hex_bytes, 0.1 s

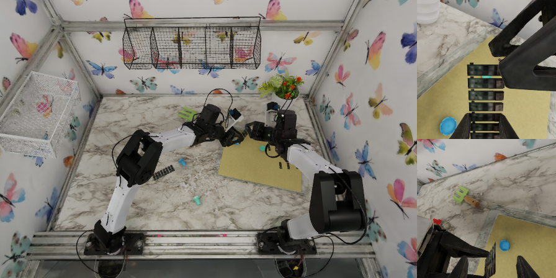R 178 713 546, -46 52 72, 86 48 20, 49. L 128 766 538, 87 47 14, 29 -26 -92, 31. Camera 878, 0 82 57, 100 0 0

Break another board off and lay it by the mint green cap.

7CA8198047F77E1816772800800800800800800C87
